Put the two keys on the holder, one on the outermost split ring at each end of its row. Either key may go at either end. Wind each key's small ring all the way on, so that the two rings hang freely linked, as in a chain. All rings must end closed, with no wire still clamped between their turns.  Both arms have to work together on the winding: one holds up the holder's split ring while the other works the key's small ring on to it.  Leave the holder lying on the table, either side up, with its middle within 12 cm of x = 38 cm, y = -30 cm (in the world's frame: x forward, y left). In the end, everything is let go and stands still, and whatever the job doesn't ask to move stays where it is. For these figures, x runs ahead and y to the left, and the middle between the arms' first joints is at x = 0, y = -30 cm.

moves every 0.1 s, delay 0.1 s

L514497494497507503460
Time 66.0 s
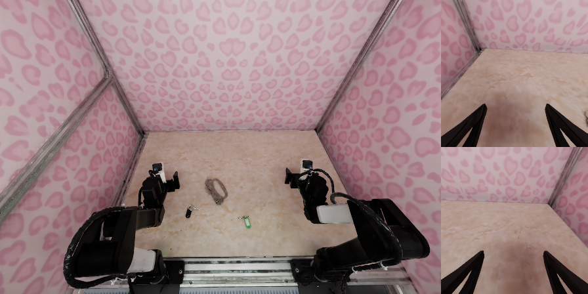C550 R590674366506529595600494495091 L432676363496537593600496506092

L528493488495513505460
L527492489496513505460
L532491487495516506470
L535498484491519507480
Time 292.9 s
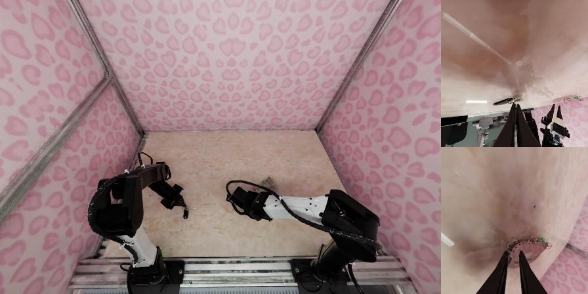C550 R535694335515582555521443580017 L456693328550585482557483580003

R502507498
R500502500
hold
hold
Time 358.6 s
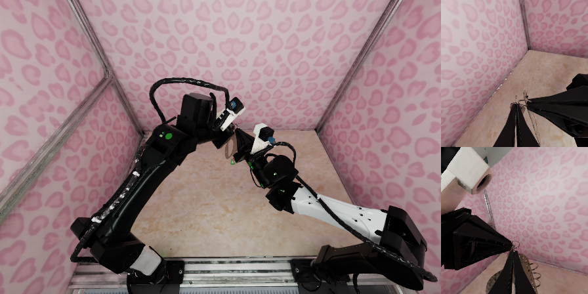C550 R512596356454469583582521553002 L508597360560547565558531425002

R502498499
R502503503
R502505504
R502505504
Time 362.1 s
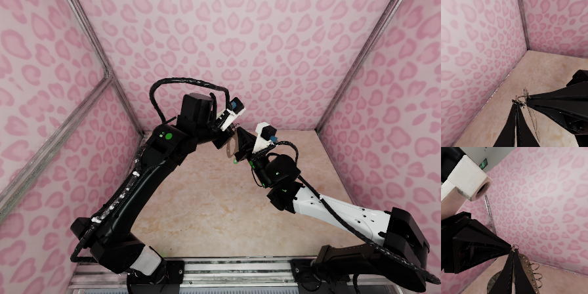C550 R513596357455470584583521552002 L508597360561547564557530424002

hold
hold
hold
R501499499
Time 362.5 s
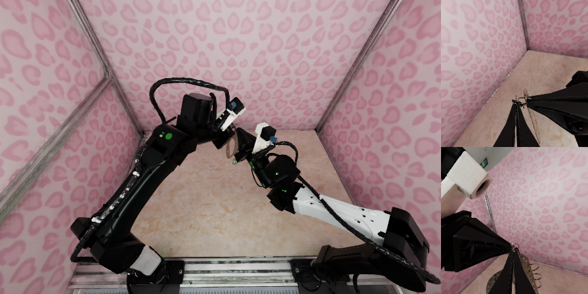C550 R513597356454470584582521553002 L508597360561547564557530424002

R501497499
R502497499
R502496499
R502496499
R502496499
R502497499
R501497499
R501497499
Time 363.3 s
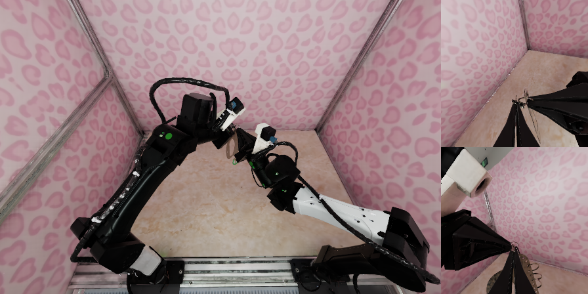C550 R513597357454470584582521553002 L508597360560547565558530424002

R501497499
R501498499
R501498499
R500497499
R499496499
R499495500
R498495501
R498495502
R497494503
R497494502
R497494502
R497494502
R497494502
R497494503
R497496502
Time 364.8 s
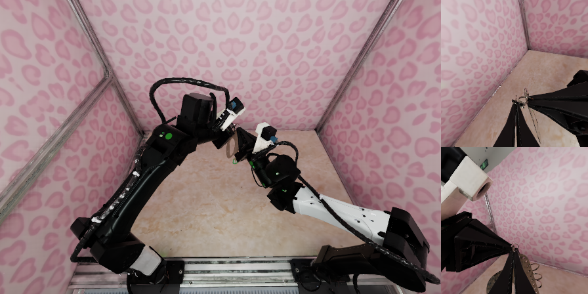C550 R513595356454469583582522553002 L508597360560547565558531424002

R497502503
R497506503
R497506502
R499503501
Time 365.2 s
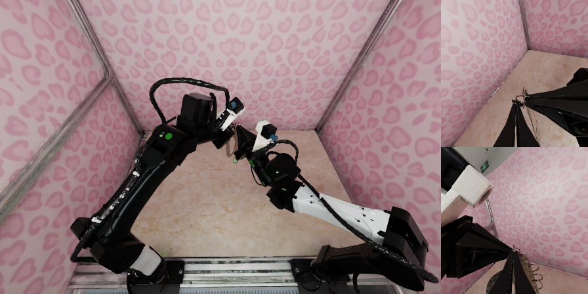C550 R512595357454469583582522553002 L508597360560547565558531425002

hold
hold
hold
hold
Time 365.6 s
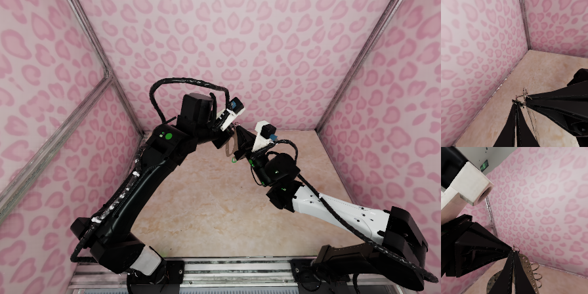C550 R512595357454469583582521553002 L508597360560547565558531425002

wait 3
R500502501
R500502502
R501503502
R501503503
R500503502
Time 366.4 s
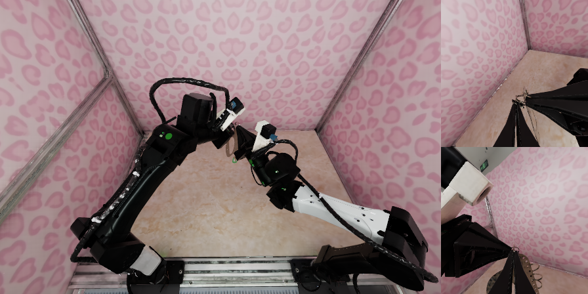C550 R513595357455469584582521553002 L508597360560547565558531425002

R500503502
R499503501
R499503501
R499503501
R499503501
R499502501
R500502501
R500502500
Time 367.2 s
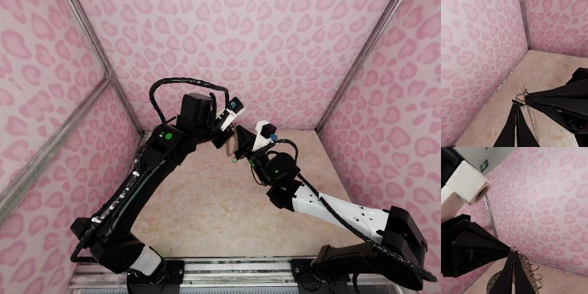C550 R513595358454469583582521553002 L508597360560547565558531425002

hold
hold
R500502500
hold
hold
R500502500
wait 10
R500502501
R500503501
R501503502
R501504502
R501503502
R500503502
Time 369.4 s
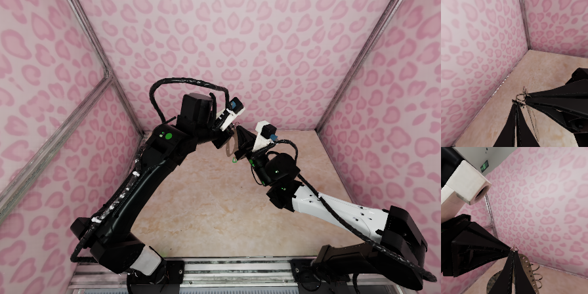C550 R513595358454468583582522553002 L508597360560547565558531425002

R500503502
R500503502
R500503502
R500503502
R500503502
R500503502
R500503502
R500503502
R500502502
R501503502
R502503502
R502504502
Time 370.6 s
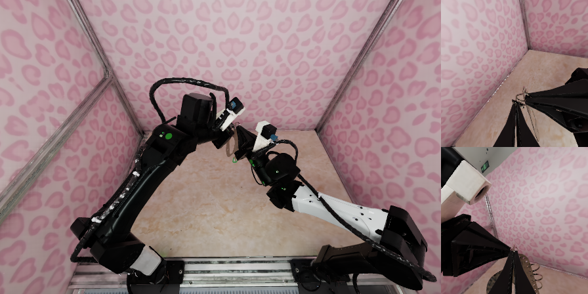C550 R513595358454468583581522554002 L508597360560547565558531425002

R502504502
R502504502
R502504502
R502504502
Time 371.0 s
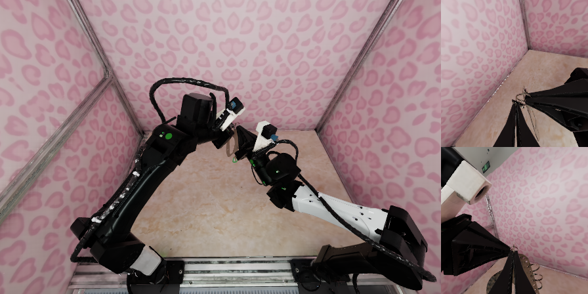C550 R513595358453468582581521555002 L508597360560547565558531425002

R502504502
R502504502
R502503502
R502503502
R501503502
R502503502
R501503502
R501503502
R501503501
R501503501
R502503502
R503503502
R503503503
R504504503
R504504503
R505504503
R505503503
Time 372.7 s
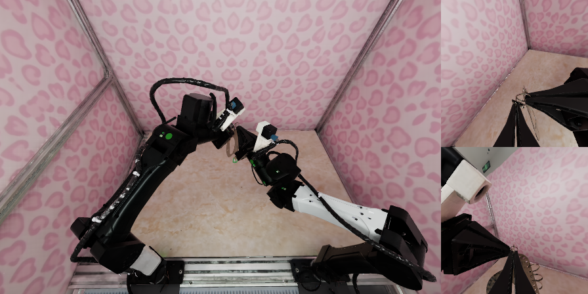C550 R513596358452468582581521555002 L508597360560547565558531425002

R505503503
R505503503
R505503503
R505503503
R505503503
R505502503
R505502503
R505503504
R505504504
R505504504
R505505504
R505505504
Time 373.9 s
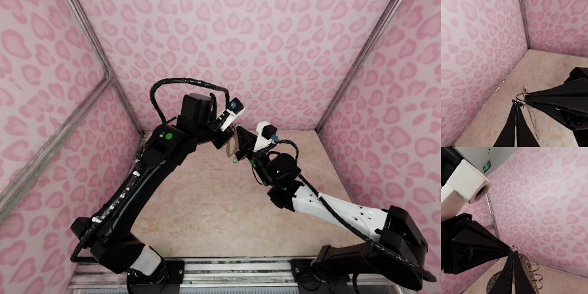C550 R513596358452468582580521556002 L508598360560547565558530424002

R505506504
R505506505 L500498500
R505505505 L500498500
R505505505 L500497500
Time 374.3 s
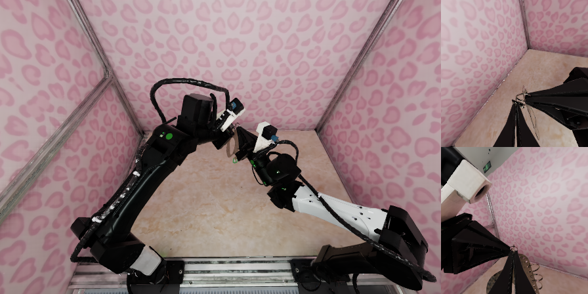C550 R513596358452468581580521556002 L508598360560548565558530424002

R505505505 L500497500
R505504505 L500497500
R505504505 L500497500
R505504505 L499497500
R505504505 L499497500
R505504505497501502499 L500497500
R505504505496500504499 L500496500
R505504505495500507499 L500496500
R505504505494499508499 L500496500
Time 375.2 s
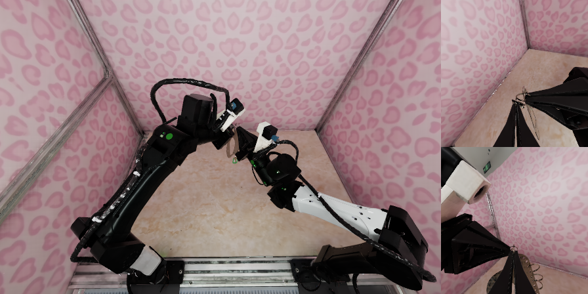C550 R513597358451468581578525557002 L508598360560548565558530424002

R506504505494499509499 L500496500
R506504505494499509499 L500496500
R506503505495500507499 L500496500
R506502505497501505499 L499497500
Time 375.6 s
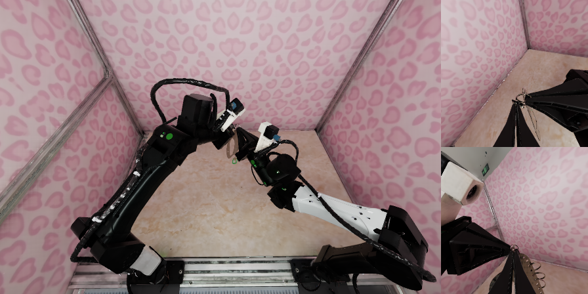C550 R513597358451469581575533558002 L508598360560547565558530424002

R506501505498502503499 L499497500
R507500505499503502499 L498497500
R507500505499503502499 L498497501
R507500505499503502499 L498497501
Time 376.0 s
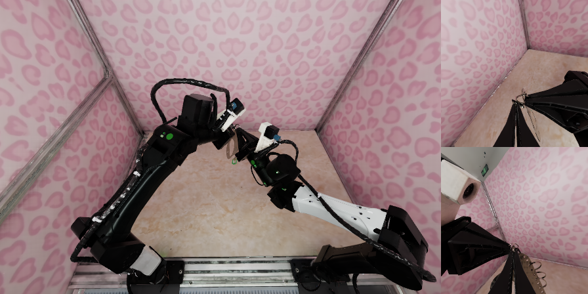C550 R513598358451469581574534558002 L508598360560547564558530424002

R507499505499503502499 L498497501
R507499505499503502499 L498497501
R507499505499503502499 L499497501
R507499504499503502499 L498497501
R507499504500503502499 L499497501
R507499504500503501499 L499497501
R506499504500503501499 L499497501
R506499504500503501499 L499497501
R507499504500503501499 L499497501
R507499505499503502499 L499497501
R508499505499502503499 L499497501
R508499505498502504499 L499497501
R509499505498502504499 L499497500
R510499506498502505499 L499497500
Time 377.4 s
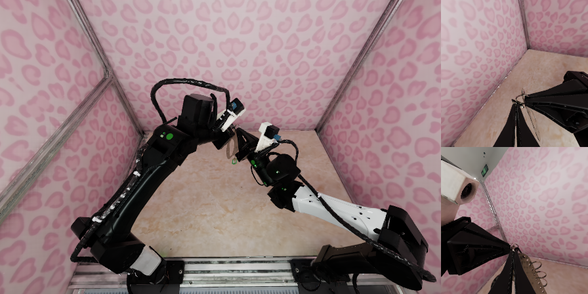C550 R513598358450469581573536558002 L508598360560547564558530424002

R510499506498502505499 L499497500
R510499506498503504499 L499497501
R510498506498503504499 L499497501
R510499506499504503499 L499497500
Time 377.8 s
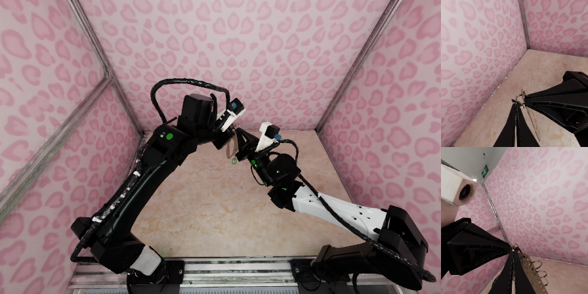C550 R513598358450469581571538559002 L508598360560547564558530424002

R510499506499504503499 L499497500
R510499506499504502499 L499497500
R510499506499504502499 L499497500
R510499506499504502499 L499497500
R510498506499504502499 L499497500
R510498506498504504499 L499497500
R511498506498503505499 L499497500
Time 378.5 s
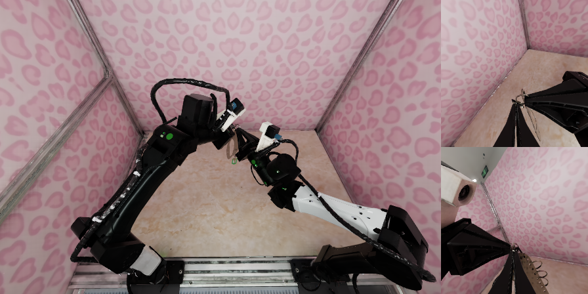C550 R513598358450469581571538559002 L508598360560547564558530424002

R511498506497503506499 L499497500
R511498506497503507499 L499497500
R511498506496502507499 L499497500
R511498506496502507499 L499497500
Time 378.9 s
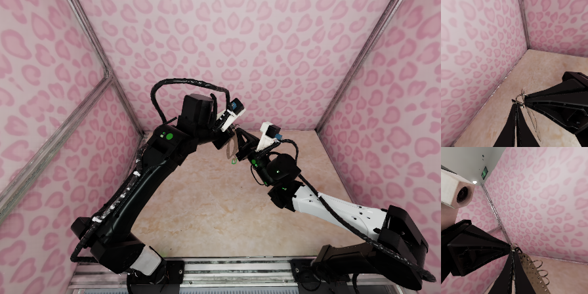C550 R513598358449469580568543559002 L508598360560547564558530424002

R512498506497503506499 L499497500
R512498506498504505499 L499497500
R512498506498504504499 L499497500
R512498506499505503499 L499497500
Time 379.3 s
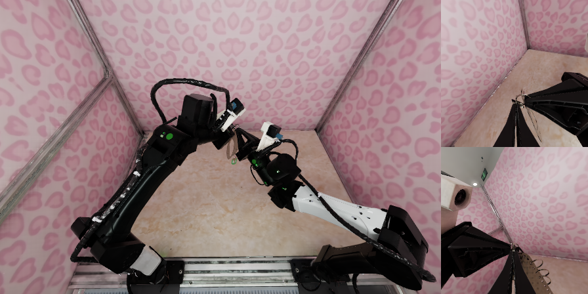C550 R513598358449469580566545560002 L508598360560547565558530424002

R512498506499505503499 L499497500
R512498506499505502499 L499497500
R512498506499505502499 L499497500
R512498506499505502499 L499497500
R512497506499505502499 L499497500
R512497506499505502499 L499497500
R513496506499505502499 L499497500
R513495506499505502499 L499497500
R514495506499505502499 L499497500
R514494506499505502499 L499497500
R514494506499505502499 L499497500
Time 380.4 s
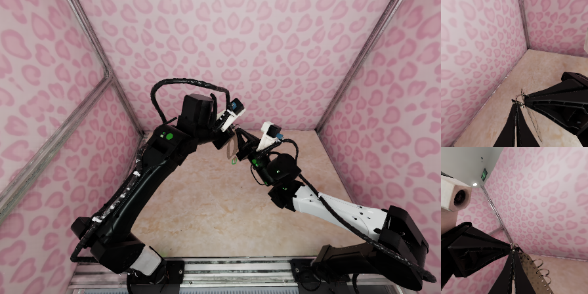C550 R513598358449469580566546560002 L508598360560547564558530424002

R514494506499505503499 L499497501
R513494506500505503499 L498497501
R513494506500505503499 L498497501
R513494506500505503499 L498497501
R513494506500505503499 L499497501
R513494506500506503499 L499497501
R513494506500506503499 L498497501
R514493506500506503499 L498497501
R514492506500506503499 L498497501
R514493506500506503499 L498497501
R514492506500506503499 L499497501
R514492506500506503499 L499497501
R514493506500506503499 L498497501
R514492506500506503499 L498497501
R514492506500506503499 L499497501
R514492506500506503499 L499497501
R514492506500506503499 L498497501
R514492506500506503499 L498497501
R515491506500506503499 L498497501
R515490506500506503499 L499497501
R515490505500506503499 L498497501
R515490505500506503499 L498497501
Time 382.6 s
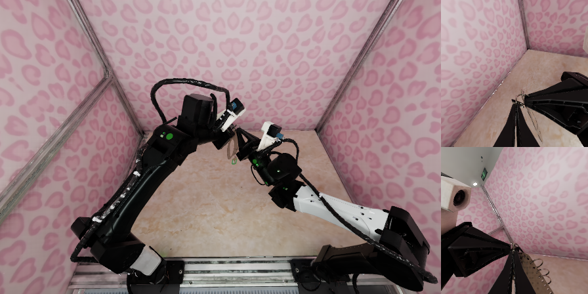C550 R513598358449470580566546560002 L508598360560547564557530424002

R515490506500506503499 L498497501
R515490506500506503499 L498497501
R514490506500506503499 L498497501
R514490506500506503499 L498497501
R514490506500506503499 L498497501
R515490506500506503499 L498497501
R514490506500506503499 L498497501
R515489506501506503499 L498497501
R515488506501506504499 L498497501
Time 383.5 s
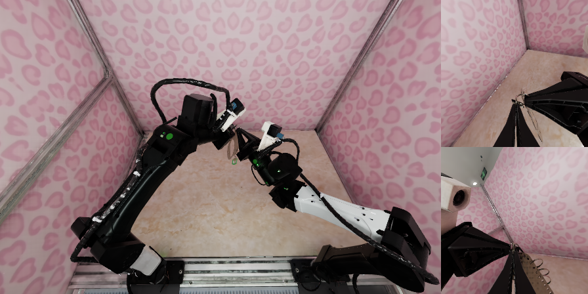C550 R513598358449470580566546560002 L509598360561547564557530424002

R516487506501506505499 L498497501
R517486506502506505499 L498497501
R517486506502507506499 L498497501
R517485506503507506499 L498497501
R518485506503507506499 L498497501
R517485505503507506499 L497497501
R517485505502507506499 L497498501
R517486506502507506499 L497498501
R517486506502507506499 L497498501
R517486505502507506499 L497498501
R517486505502507506499 L497498501
R517485505502507506499 L497498501
R515486504503507504499 L497498501
R512487503503508502499 L497498501
R510487502504508500499 L497498501
R507488501504508499499 L497498501
R505488500504509497499 L497498501
R503488499504509496499 L497498501
R500489498504508495499 L497498501
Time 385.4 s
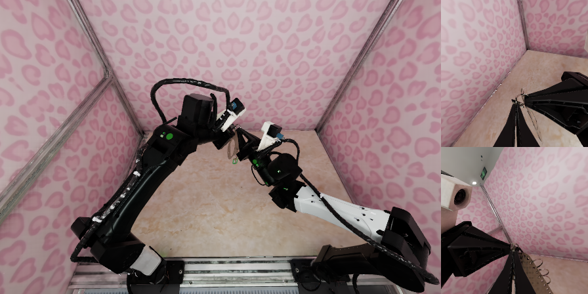C550 R513598357450470581569543558002 L509598360561547564557530423002

R498490497504507495499 L497498501
R498489497504505496499 L497498501
R499489497504504498499 L497498502
R498489498503502499499 L498498502
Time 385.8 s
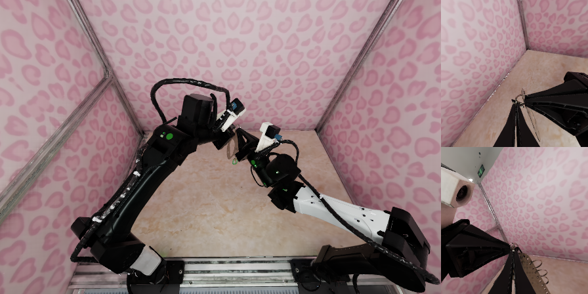C550 R513598357452471583573539556002 L509598360561547564557530423002

R499488497503502500499 L498498502
R499488497503502500499 L498498502
R499488497503502500499 L498498502
R499488497503501501499 L498497501
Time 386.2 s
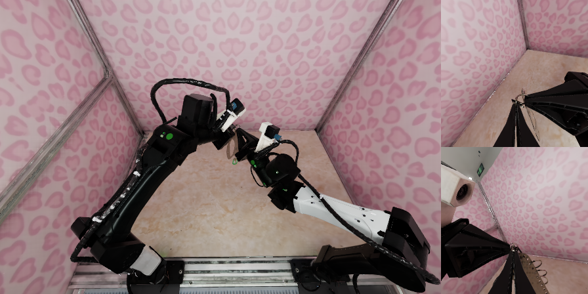C550 R513598357453472584575538555002 L509598360561547564557530424002

R499489497503500501499 L498498501
R499491497503499502499 L498500501
R499492497502499502499 L498501501
R499493498502499502499 L499502501
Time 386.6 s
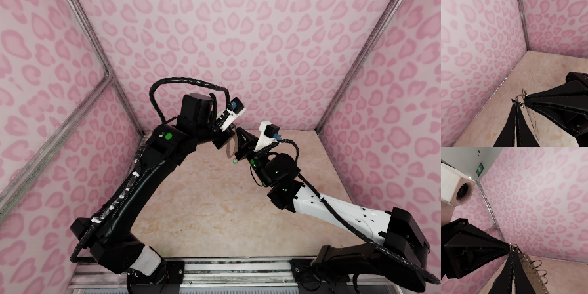C550 R513597357454472584576537554002 L508597360561546564557530424002

R500493498502499502499 L499502501
R500494498 L499502502
R501494498 L500503502
R500495498 L500503501
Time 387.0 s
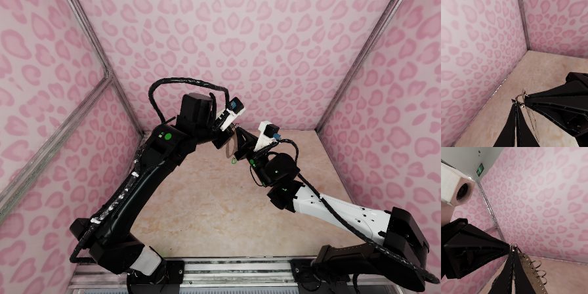C550 R513597357454472584575537554002 L508597360561546565558530424002

R500495498 L500503501
R500495498 L500503501
R501495498 L500503501
R501496498 L500503501
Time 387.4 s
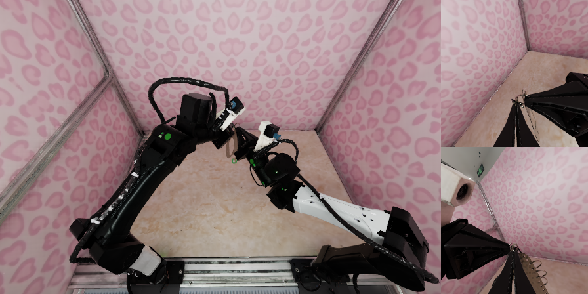C550 R513596357454471584575537554002 L508596360561546565558531424002

R500496498 L500504501
R500496498 L500504501
R500497498 L500504502
R500497498 L500504502
R500497498 L500504501
R500497498 L500504501
R500498499 L500504501
R501498499499498503499 L500504501
R501498499497497506499 L500504501
R502499500496496508499 L500504501
R503499501495496510499 L500503501
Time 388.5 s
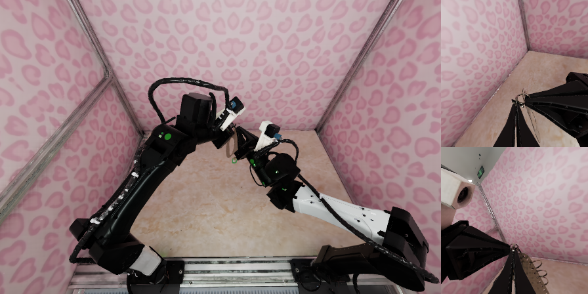C550 R513596357454470584573541555002 L508596360560546565558531424002

R503499501495496510499 L500503501
R503500501495495510499 L500502500
R503500501496496508499 L501502500
R503500501497498505499 L501502500
